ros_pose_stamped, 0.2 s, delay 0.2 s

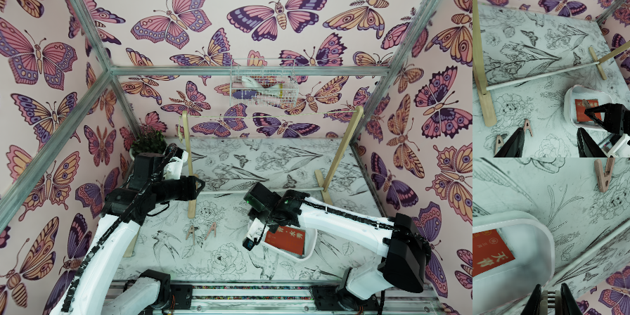R 222 -19 136, 34 22 -91, 46 81 37, 18. L 262 186 289, 58 -52 -62, -30 -85 42, 49. Camera -117 57 865, 65 0 -76, 1 -100 0
right_pose: {position: {x: 0.2219, y: -0.0190, z: 0.1359}, orientation: {x: 0.268, y: 0.941, z: 0.157, w: 0.137}}
right_gripper: {position: 0.0175}
left_pose: {position: {x: 0.2616, y: 0.1859, z: 0.2888}, orientation: {x: 0.899, y: -0.068, z: 0.345, w: 0.262}}
left_gripper: {position: 0.0494}

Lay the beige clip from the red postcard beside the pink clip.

right_pose: {position: {x: 0.2244, y: 0.0248, z: 0.1109}, orientation: {x: 0.251, y: 0.952, z: 0.069, w: 0.160}}
right_gripper: {position: 0.0137}
left_pose: {position: {x: 0.2648, y: 0.2360, z: 0.3239}, orientation: {x: 0.863, y: -0.076, z: 0.438, w: 0.241}}
left_gripper: {position: 0.0502}
